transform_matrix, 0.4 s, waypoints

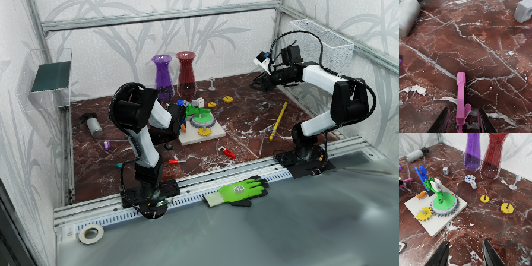R 264 -204 217, 64 61 -47, 69 -73 -1, 37. L 265 238 48, 74 29 -60, 27 -95 -14, 32. Camera -805 397 861, 76 -26 -60, -32 -95 0
right matrix: 0.345 0.685 0.641 0.264 0.318 -0.728 0.607 -0.204 0.883 -0.005 -0.469 0.217; gripper: 0.037
left matrix: 0.615 0.265 0.743 0.265 0.056 -0.954 0.295 0.238 0.787 -0.140 -0.601 0.048; gripper: 0.032

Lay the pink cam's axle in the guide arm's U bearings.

right matrix: 0.377 0.610 0.697 0.250 0.286 -0.793 0.538 -0.220 0.881 -0.004 -0.473 0.218; gripper: 0.038
left matrix: 0.612 0.274 0.742 0.264 0.047 -0.949 0.312 0.242 0.790 -0.156 -0.594 0.048; gripper: 0.033
